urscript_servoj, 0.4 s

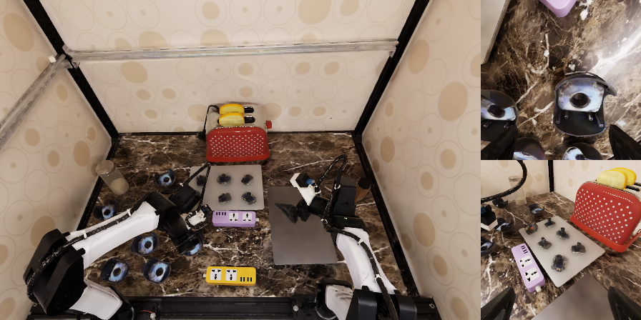R joints -9 61 31 -5 -56 -30, 295 -214 185, 59 74 -31, 78 -63 0, 93. L joints -43 90 60 -56 -2 16, 218 131 75, 8 -1 -100, -83 -55 -6, 93. Camera -110 -72 903, 61 0 -79, -4 -100 -3
servoj([-0.1565, 1.0654, 0.5479, -0.0938, -0.9826, -0.5268]) # right
rq_move(0) # right
servoj([-0.7455, 1.5640, 1.0503, -0.9752, -0.0415, 0.2829]) # left
rq_move(0) # left

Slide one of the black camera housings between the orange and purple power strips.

servoj([-0.1551, 1.0654, 0.5479, -0.0977, -0.9845, -0.5269]) # right
servoj([-0.7830, 1.6192, 1.1143, -1.0592, -0.0092, 0.2873]) # left
